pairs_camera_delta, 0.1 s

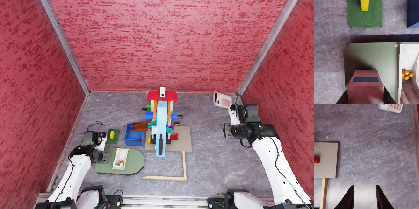R 347 127 776, 0 15 99, 100 1 -1, 33. L -285 277 846, 1 35 94, 100 5 -3, 40. Camera 898, 1 -65 -76

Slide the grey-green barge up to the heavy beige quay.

R: position x=+0 y=+0 z=+0 rotation rx=-0.1 ry=+0.0 rz=+0.0 grip=-1 | L: position x=+6 y=+0 z=+0 rotation rx=+0.0 ry=-0.4 rz=-0.5 grip=-40
